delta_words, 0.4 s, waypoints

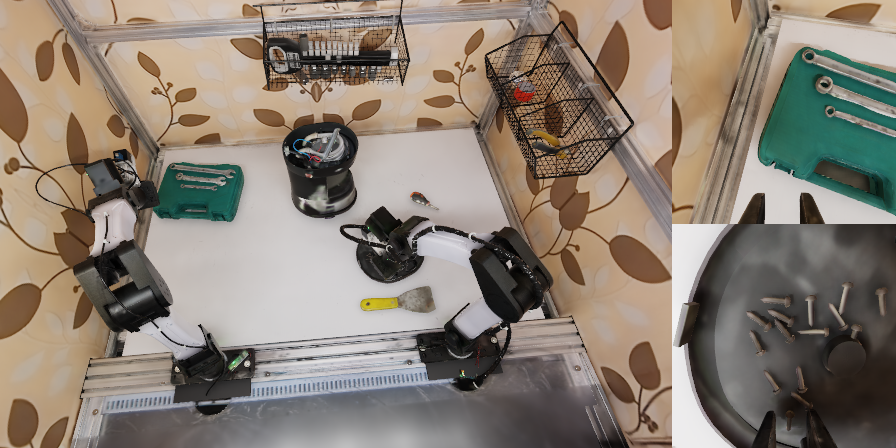R 121 931 417, -9 99 12, 79 0 61, 17. L -523 782 573, -19 71 67, 97 1 26, 19. Camera 956, -2 86 52, 100 2 0

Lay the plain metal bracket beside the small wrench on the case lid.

R left 4 up 6 away 6 tipaway 2 ccw 1 tipleft 2 open 1 L right 0 tipaway 0 close 1
